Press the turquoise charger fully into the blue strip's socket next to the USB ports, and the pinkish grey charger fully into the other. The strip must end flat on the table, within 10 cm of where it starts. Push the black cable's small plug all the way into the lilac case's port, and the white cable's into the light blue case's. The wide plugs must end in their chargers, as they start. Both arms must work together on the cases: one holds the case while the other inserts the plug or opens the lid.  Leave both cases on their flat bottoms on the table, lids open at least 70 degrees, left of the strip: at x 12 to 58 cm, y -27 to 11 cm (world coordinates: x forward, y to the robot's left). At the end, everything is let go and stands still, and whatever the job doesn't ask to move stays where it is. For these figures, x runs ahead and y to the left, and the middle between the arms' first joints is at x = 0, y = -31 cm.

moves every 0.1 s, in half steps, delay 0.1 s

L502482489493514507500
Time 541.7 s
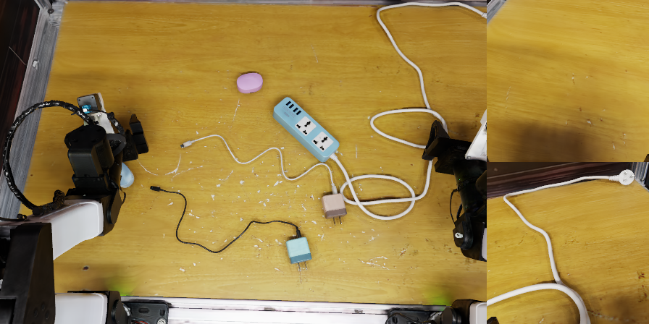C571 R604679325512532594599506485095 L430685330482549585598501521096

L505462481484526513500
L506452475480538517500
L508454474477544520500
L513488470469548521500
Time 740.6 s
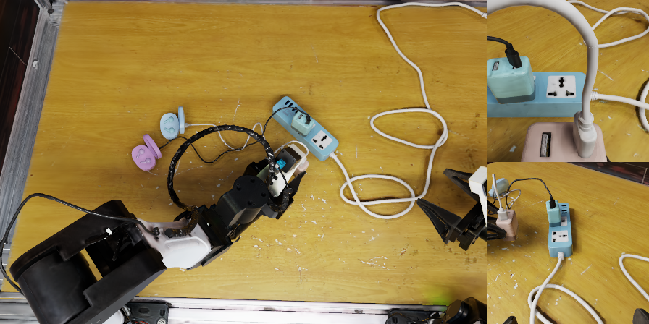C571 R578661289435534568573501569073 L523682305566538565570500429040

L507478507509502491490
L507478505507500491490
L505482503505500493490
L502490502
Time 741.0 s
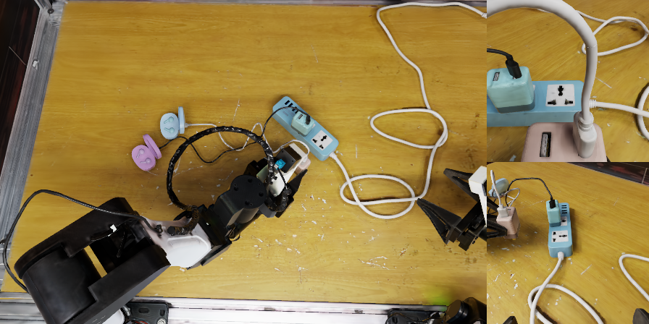C571 R578661289435534568573501569073 L524680306567534566570501428040

hold
hold
hold
hold
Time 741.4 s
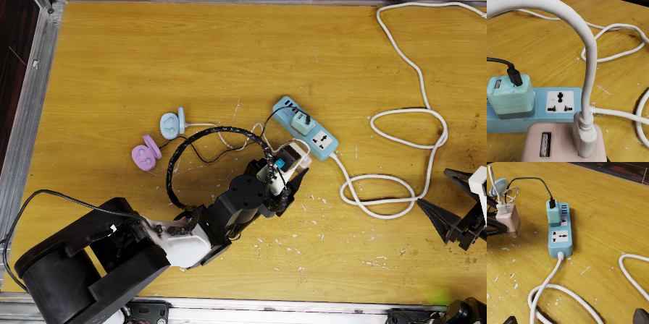C571 R578661289435534568573501569073 L525679306568532566570500428040

L519504517
L540506532
L538502532
L540496536
L536496533498498500490
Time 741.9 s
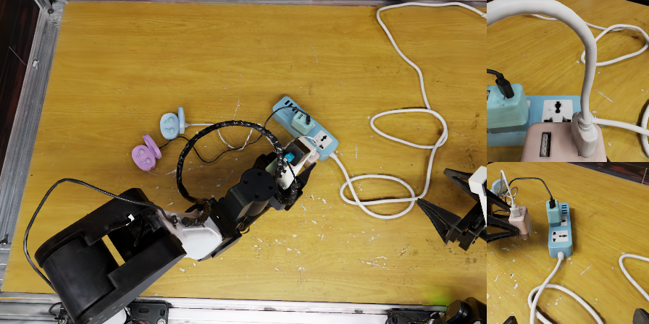C571 R578661289435534568573501569073 L529680309568532566569500428040

L538502534
L532504533
L521506529
L516508526
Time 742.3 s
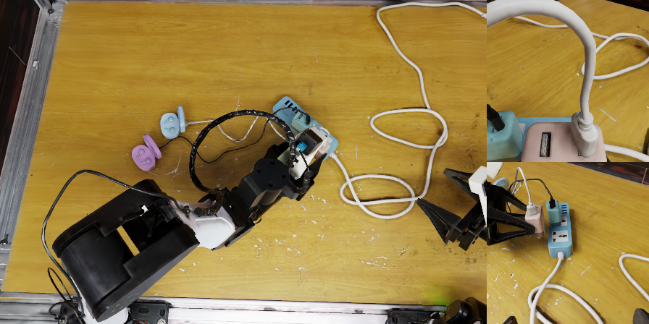C571 R578661289435534568573501569073 L534680314568532566570501428040

L511504518
L513504516
L513500516
L515500520
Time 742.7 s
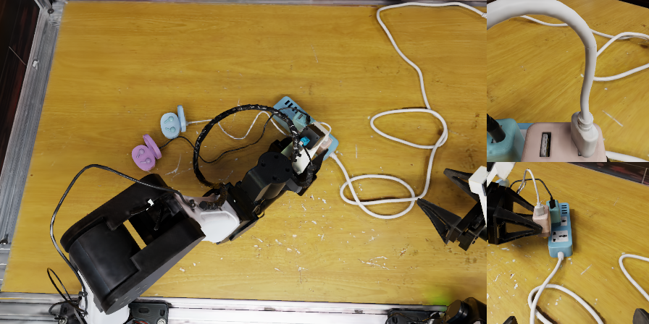C571 R578661289435534568573501569073 L535681316567532566570500429040

L516500522
L513502518
L510502513
L507502507
